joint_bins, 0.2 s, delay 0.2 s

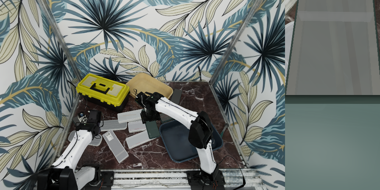R joints 47 121 109 -74 5 33, 300 -2 111, 10 1 -99, 23 -97 2, 66. L joints -4 64 39 -43 -32 -37, 236 380 99, 33 51 -79, 66 -72 -19, 67. Camera -112 54 883, 63 -1 -78, -1 -100 1

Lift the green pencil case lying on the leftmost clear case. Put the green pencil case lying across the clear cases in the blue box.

123 121 123 122 126 151 108 98 110 124 117 124 124 109
